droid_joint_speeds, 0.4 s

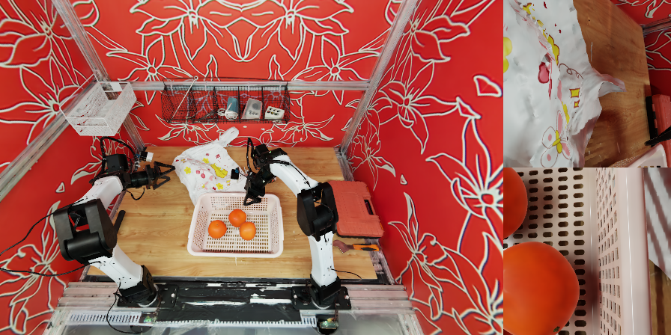R joints 26 119 104 -68 -32 -58, 345 -38 128, -13 53 -83, 98 -3 -18, 84. L joints 19 98 69 -27 63 -15, 409 285 188, 53 -76 -37, -12 -50 86, 92. Camera -139 -67 871, 65 1 -76, 1 -100 0

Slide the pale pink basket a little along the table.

[0.00, 0.01, -0.12, 0.13, 0.00, 0.00, 0.26, 0.00, 0.00, 0.00, 0.00, 0.00, 0.00, 0.01]
